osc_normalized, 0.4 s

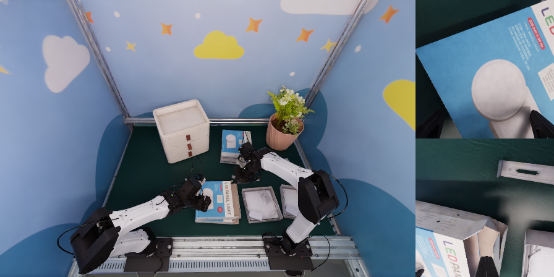R 273 -104 90, -3 35 -94, -1 -94 -35, 1. L 194 79 74, 38 -45 -81, -45 -85 27, 92. Camera -127 59 897, 65 -1 -76, 0 -100 1

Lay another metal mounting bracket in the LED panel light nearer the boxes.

[0.143, -0.280, 0.133, -0.194, -0.158, -0.089, 0.62, 0.000, 0.000, 0.000, 0.000, 0.000, 0.000, -1.00]
